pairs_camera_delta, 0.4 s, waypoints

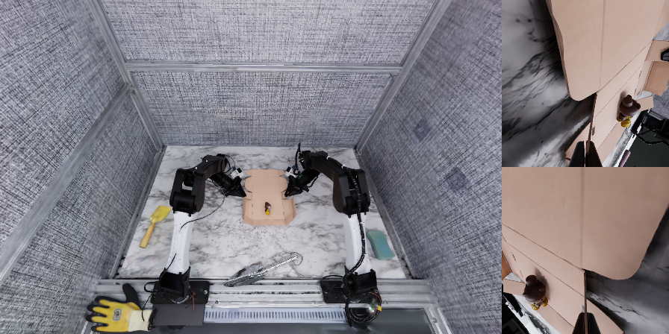R 173 131 994, -58 67 47, 79 33 51, 2. L -35 134 994, 73 59 35, 65 -43 -63, 3. Camera 881, 1 -64 -77

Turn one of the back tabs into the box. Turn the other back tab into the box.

R: position x=-1 y=-4 z=-1 rotation rx=+0.3 ry=-0.5 rz=+1.1 grip=-2 | L: position x=-2 y=+0 z=+0 rotation rx=+0.1 ry=-0.2 rz=-0.1 grip=-3
